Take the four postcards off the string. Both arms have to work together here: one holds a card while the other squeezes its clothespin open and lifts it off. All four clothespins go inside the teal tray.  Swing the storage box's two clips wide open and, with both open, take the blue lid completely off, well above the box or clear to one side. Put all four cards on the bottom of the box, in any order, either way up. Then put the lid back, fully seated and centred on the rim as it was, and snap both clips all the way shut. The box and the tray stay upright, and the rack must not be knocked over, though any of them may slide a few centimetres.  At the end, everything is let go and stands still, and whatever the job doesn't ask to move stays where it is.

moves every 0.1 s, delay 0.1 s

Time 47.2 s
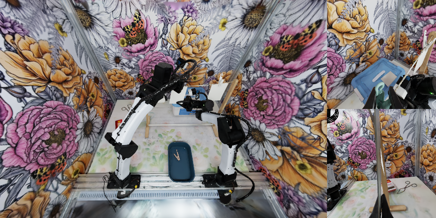C549 R524622370402483495493509599002 L531580371565521573573508432020

L496468501509496492500
L495472500508497493500
L496477500506498495500
L498487500504499497500
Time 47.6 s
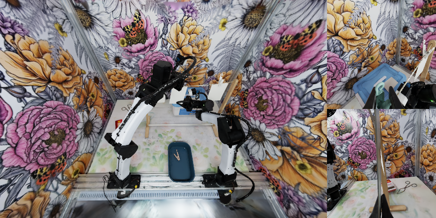C549 R524622370402483495493509599002 L531574372564514575575508435020

L498494500
L501504502
L501508502
L500505500
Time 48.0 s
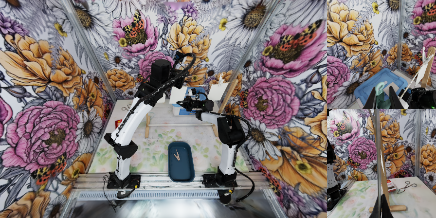C549 R524622370402483495493509599002 L531571372564509576576508436020

L500504500
L500504500
L500504500
L500504500
L499502499
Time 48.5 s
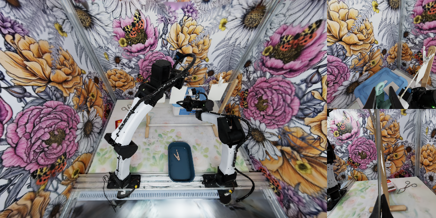C549 R524622370402483495493509599002 L531572372564510576576508436020

hold
L499499498
L500499498
hold
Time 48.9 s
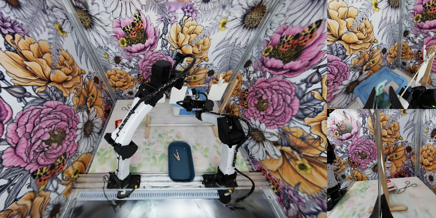C549 R524622370402483495493509599002 L531572372564510576576508435020

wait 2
R500507500 L500496489
R500515501 L500493478
R502516505495504502500 L502501470496500501500
R504517510490507504500 L502510467493500502500
